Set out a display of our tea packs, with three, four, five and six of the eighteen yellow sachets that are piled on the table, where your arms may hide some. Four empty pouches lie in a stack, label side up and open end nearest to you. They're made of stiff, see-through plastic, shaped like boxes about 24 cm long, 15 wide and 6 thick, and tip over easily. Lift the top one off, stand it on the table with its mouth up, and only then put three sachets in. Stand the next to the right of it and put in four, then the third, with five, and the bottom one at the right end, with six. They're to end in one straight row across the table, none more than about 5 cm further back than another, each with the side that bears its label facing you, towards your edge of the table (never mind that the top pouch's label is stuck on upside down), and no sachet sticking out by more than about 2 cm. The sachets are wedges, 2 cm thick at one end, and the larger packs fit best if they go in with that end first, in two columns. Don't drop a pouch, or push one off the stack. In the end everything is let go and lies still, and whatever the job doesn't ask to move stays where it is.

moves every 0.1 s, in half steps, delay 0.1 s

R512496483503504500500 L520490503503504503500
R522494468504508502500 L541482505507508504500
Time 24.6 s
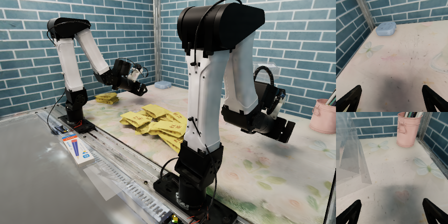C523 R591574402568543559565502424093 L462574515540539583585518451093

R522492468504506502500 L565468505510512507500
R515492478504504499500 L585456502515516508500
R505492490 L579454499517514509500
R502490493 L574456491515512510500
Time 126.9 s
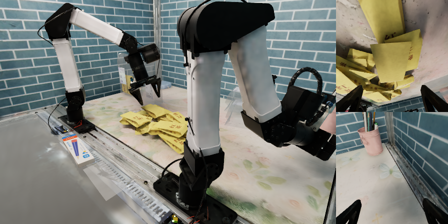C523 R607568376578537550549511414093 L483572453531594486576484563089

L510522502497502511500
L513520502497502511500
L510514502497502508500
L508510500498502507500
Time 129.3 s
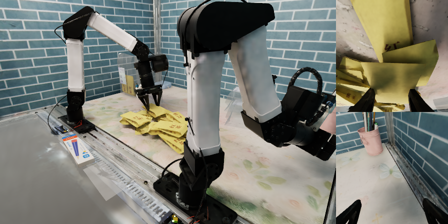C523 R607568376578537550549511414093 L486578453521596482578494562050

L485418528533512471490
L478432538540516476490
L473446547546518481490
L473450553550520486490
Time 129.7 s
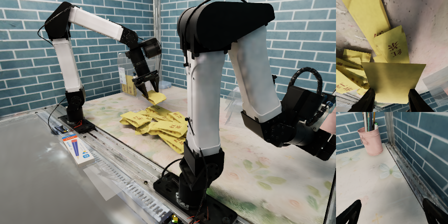C523 R607568376578537550549511414093 L485564456536593493580473554050

L473446559553520486490
L471444563556520486490
L470440567557518487490
L471438569558518489490
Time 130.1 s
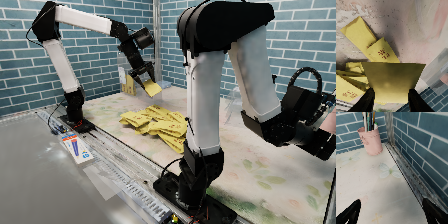C523 R607568376578537550549511414093 L482556462543590510582456537050

L473434570558518489490
L471430571560518488490
L473424570561518486490
L474420569563518485490
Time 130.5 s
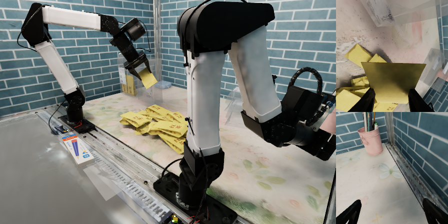C523 R607568376578537550549511414093 L477546470550583526582446516050

L481416567563516485490
L484416567563516485490
L488412566564514483490
L490410565563514482490
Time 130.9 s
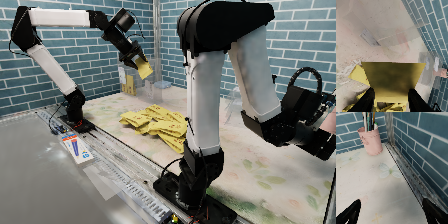C523 R607568376578537550549511414093 L473536478557571541580440493050

L491406561564512481490
L494402561566512479490
L497402555567510478490
L500398552567510478490
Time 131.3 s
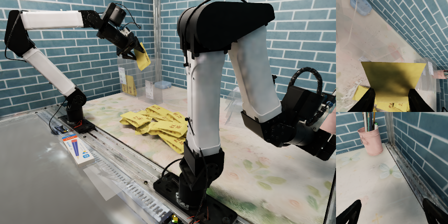C523 R607568376578537550549511414093 L470525487564553555575441470050

L501396548568510479490
L501394548570510481490
L500396547570510484490
L500398544571510488490
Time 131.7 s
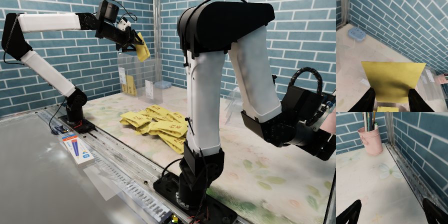C523 R607568376578537550549511414093 L469516495568535564572449452050

L502406545571510494490
L503414544571510499490
L507434551568512508490
L513450557565512516490
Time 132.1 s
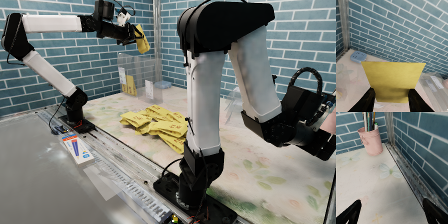C523 R607568376578537550549511414093 L469509502570522568571464439050

L517474561559514524490
L518488563553516530490
L514508550539514527490
L510516534529512519490
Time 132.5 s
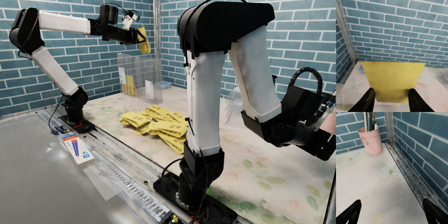C523 R607568376578537550549511414093 L470514513570523568571488431050

L509514521522510512490
L504498513518506502490
L494506514513502499490
L485506514510498496490
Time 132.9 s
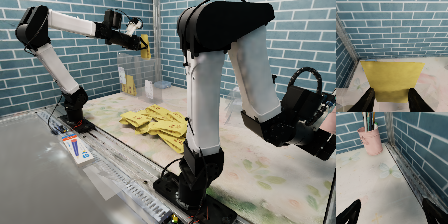C523 R607568376578537550549511414093 L472521516570529565568498427050

L481506515507496496490
L484504515507496496490
L488494511509496495490
L493496510509498495490
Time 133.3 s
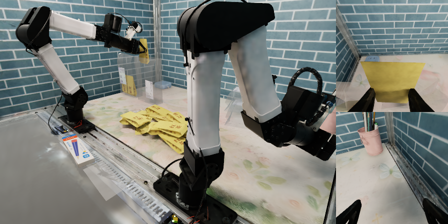C523 R607568376578537550549511414093 L469525517568532565569499428050

L495498510509498495490
L495498510509498495490
L497498511509498495490
L495494513509498495490
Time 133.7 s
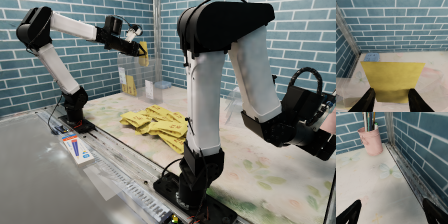C523 R607568376578537550549511414093 L469529517568535565570498428050

L495488513510498493490
L497482511512498492490
L497480508512498492490
L497478508512498492490
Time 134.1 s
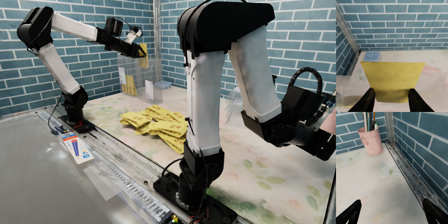C523 R607568376578537550549511414093 L468530517567536565570498429050

L498476510512498492490
L498476510512498492490
L498478507512498492490
L498478507510500493490
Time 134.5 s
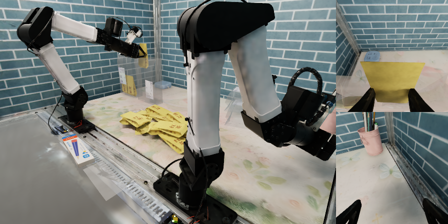C523 R607568376578537550549511414093 L468530518567535565570498429050

L498480504507500493490
L500480503506500495490
L501486499
L502490496
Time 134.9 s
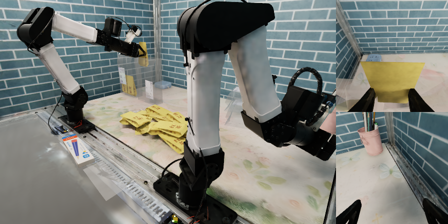C523 R607568376578537550549511414093 L468528519567531567571499429050

L502496496
hold
hold
hold
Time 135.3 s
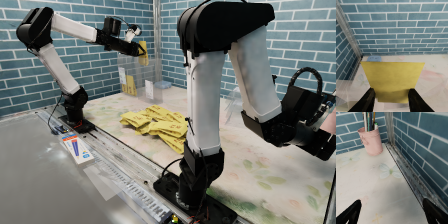C523 R607568376578537550549511414093 L468527519568530567570499429050

L501502499500500500533
L501502499500500500533
L500502500500500500521
hold
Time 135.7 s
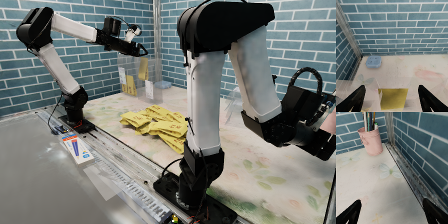C523 R607568376578537550549511414093 L468527519568530567570499429081

hold
hold
L493482493
L488462487
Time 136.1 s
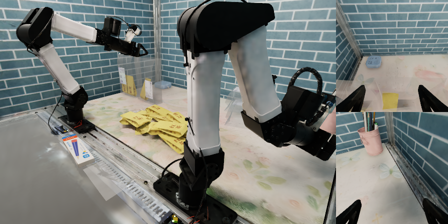C523 R607568376578537550549511414093 L468527519568530567570499429081

L497452465501508510500
L510444447502518520500
L526466431503528530500
L535498420502534540500
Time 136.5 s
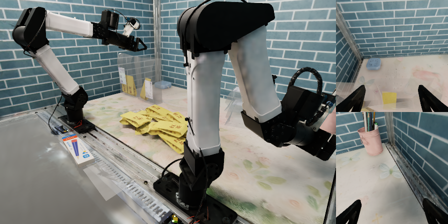C523 R607568376578537550549511414093 L468519514570530565567503426081

L539528416500536547500
L538536418501536548500
L536534419504536548500
L535534423507536548500
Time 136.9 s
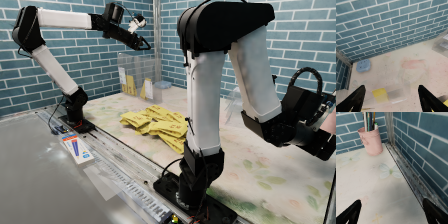C523 R607568376578537550549511414093 L476518500577540550548515414081

L532540426507536548505
L530542427509534550505
L527548430507534551500
L526554434507534551500
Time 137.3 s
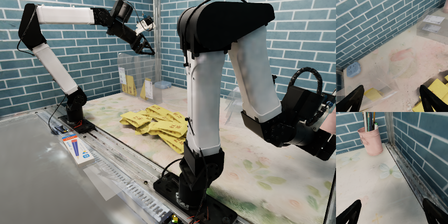C523 R607568376578537550549511414093 L484522487576554536525526407086

L519568441504532551500
L513578444504530551500
L502560465503520538500
L499560470503520538500
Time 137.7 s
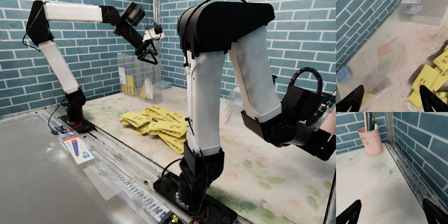C523 R607568376578537550549511414093 L490533476567571522499531405086

L501564472502522540500
L502554476502518534500
L501566472500522538505
L497572473500522538505
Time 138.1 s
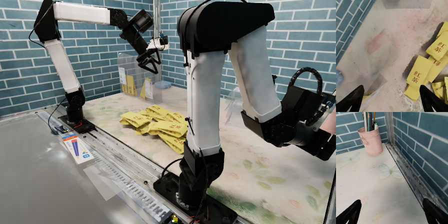C523 R607568376578537550549511414093 L491540473559579517486530406087

L498560477500520533500
L496568476502522537500
L497574473502526540500
L495560477500522535500
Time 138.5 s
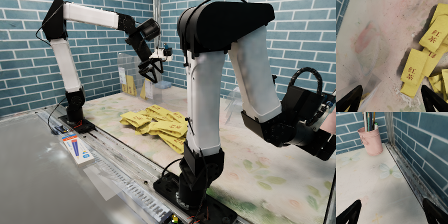C523 R607568376578537550549511414093 L492550469548587511472527408090

L494568476500524538500
L492570474502526540500
L494558479502522534500
L489568477502524537500
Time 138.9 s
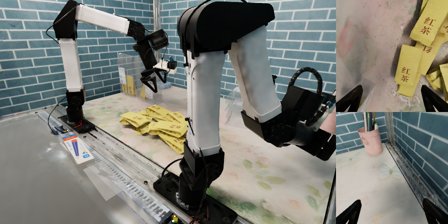C523 R607568376578537550549511414093 L493560465535593505457521412090

L486572480500524538500
L489562483502520534500
L485564487499516534500
L483556491499512531500
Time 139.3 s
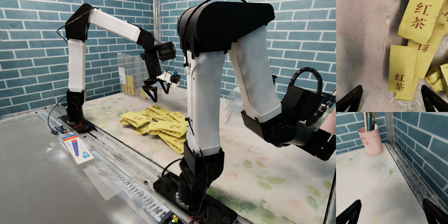C523 R607568376578537550549511414093 L494572462521598502445513417090

L485550495499510528500
L485540495499508525500
L482534495499506523500
L482528495498504521500
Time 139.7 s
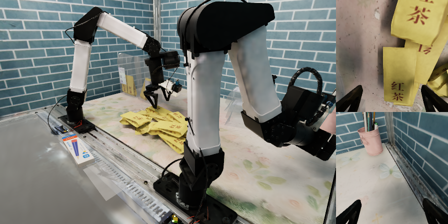C523 R607568376578537550549511414093 L494578461514599501442509419090

L483528497498502521500
L483528497498502521500
L482524495498502518500
L480522497498502518500
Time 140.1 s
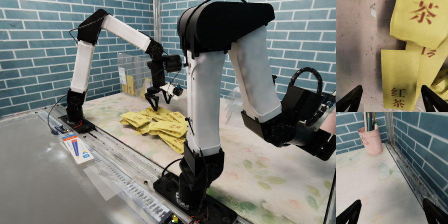C523 R607568376578537550549511414093 L494581461511599500441506419090

L480522497498502518500
L479526495497502520500
L480522497498502518500
L482514495498502516500
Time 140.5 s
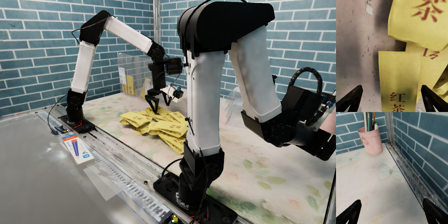C523 R607568376578537550549511414093 L494583461508600499441504419090

L483508497500502514500
L483508497500502514500
L483508497500502514500
L483508497500502514500
L482508495498502513500
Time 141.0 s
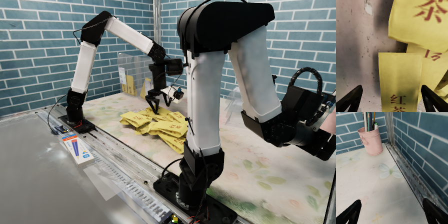C523 R607568376578537550549511414093 L494584461507600500441504419090

L482506495498502510500
L487502498498502507500
L493500498
hold
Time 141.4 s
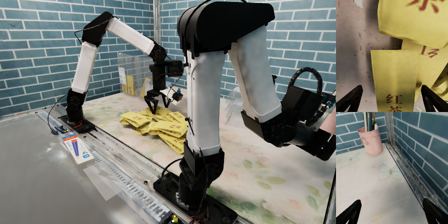C523 R607568376578537550549511414093 L492584461502600499440500420090

hold
hold
hold
L503500500501500499460
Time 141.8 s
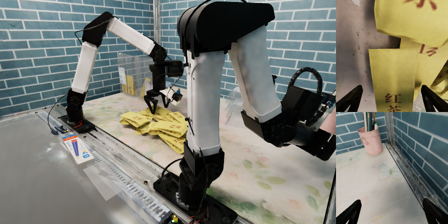C523 R607568376578537550549511414093 L492584461502600499440500420090

L503500500501500499460
L503500500501500499467
L503500500500498500485
L501500501499498499486
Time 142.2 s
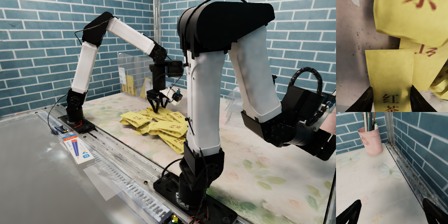C523 R607568376578537550549511414093 L492584461501600499440500420054

L503500500499498499487
L501500501500500500487
L501500501500500500488
L501478501502500493490
L501456501503500486490
L504428504504496472490
L507404510504492460490
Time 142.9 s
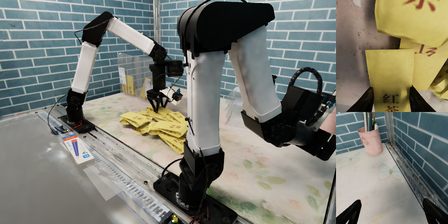C523 R607568376578537550549511414093 L492583461503600499440502420052

L507398516504486452490
L511404523501482449490
L511418529497478448490
L515422530496478446490
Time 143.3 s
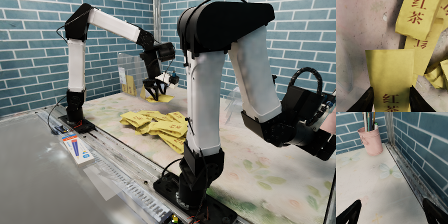C523 R607568376578537550549511414093 L493568463525597503446517418052

L520420527496478443490
L525416526497478442490
L526412525497480439490
L525410526499480438490
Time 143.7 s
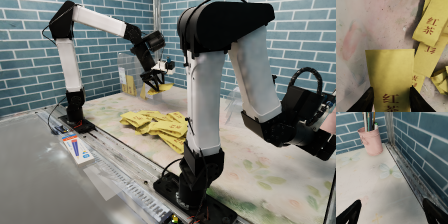C523 R607568376578537550549511414093 L494558467546588507461528412052

L526408528499480438490
L529406528499480435490
L532402528500480434490
L532400528500480434490
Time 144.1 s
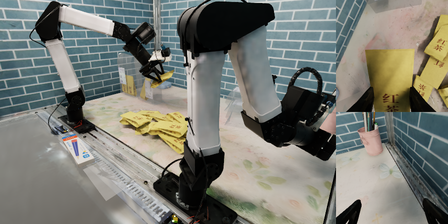C523 R607568376578537550549511414093 L495548471566574513478536409052

L532394528502482432490
L532388531501482431490
L527386532502482429490
L525382532502482429490
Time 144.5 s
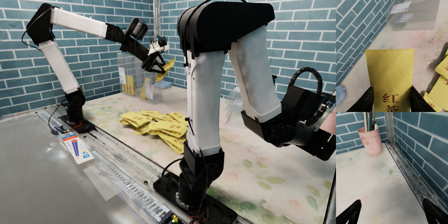C523 R607568376578537550549511414093 L499539475581555520496539408052

L517378533503482428490
L513374537506480428490
L503370541508478427490
L495368544508478427490
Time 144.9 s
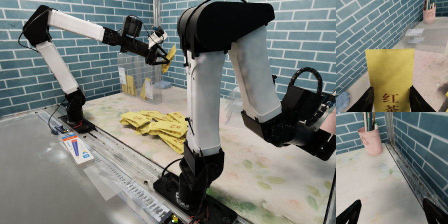C523 R607568376578537550549511414093 L502528478591532527513537408052

L480370549508476427490
L469370551508474427490
L455376554505472427490
L445382558503470428490
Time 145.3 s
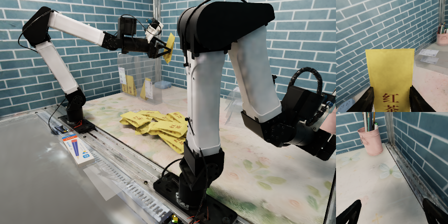C523 R607568376578537550549511414093 L502517485593508537533532411052

L429400564500468434490
L420418570497468439490
L428434557496472449490
L426450553493474457490
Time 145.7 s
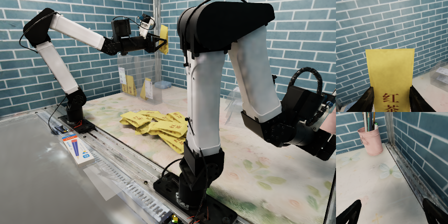C523 R607568376578537550549511414093 L495510496585488551552520417052

L425466552493474463490
L419482560488472467490
L426506553487474474490
L438522542486478483490
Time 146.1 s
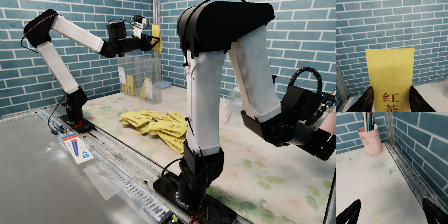C523 R607568376578537550549511414093 L486510506576483563565508424052

L450532531488482487490
L463514519495488489490
L477512502497494491490
L488512490499498493490
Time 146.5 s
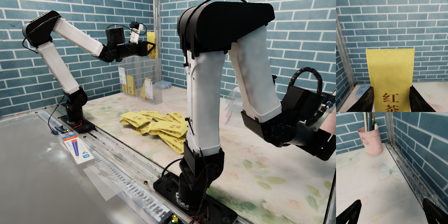C523 R607568376578537550549511414093 L481517511570488570571501429052

L492518486499500496490
L492514486
L493504487502500493490
L493500490502500493490
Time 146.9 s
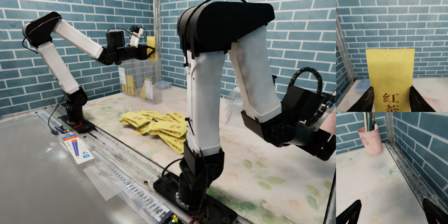C523 R607568376578537550549511414093 L481523510571492570571501429052

L492498491502500493490
L495500491
L496504490502500496490
L496504490
